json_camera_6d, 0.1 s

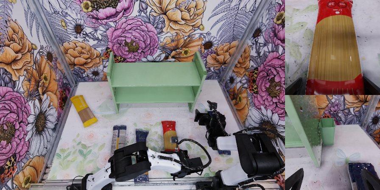R 371 98 940, 7 -53 85, 100 6 -4, 94. L 162 314 880, -2 -10 100, 100 -2 1, 94. Camera 894, 0 -64 -77
{"right": {"position": [0.371, 0.098, 0.940], "rotation": [0.031, -0.848, -0.529, 0.997, 0.061, -0.039], "gripper": 0.094}, "left": {"position": [0.162, 0.314, 0.880], "rotation": [-0.020, -0.995, -0.096, 1.000, -0.022, 0.015], "gripper": 0.094}}

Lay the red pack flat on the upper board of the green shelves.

{"right": {"position": [0.371, 0.098, 0.940], "rotation": [0.031, -0.848, -0.529, 0.997, 0.061, -0.039], "gripper": 0.094}, "left": {"position": [0.162, 0.314, 0.880], "rotation": [-0.020, -0.995, -0.097, 1.000, -0.022, 0.014], "gripper": 0.090}}
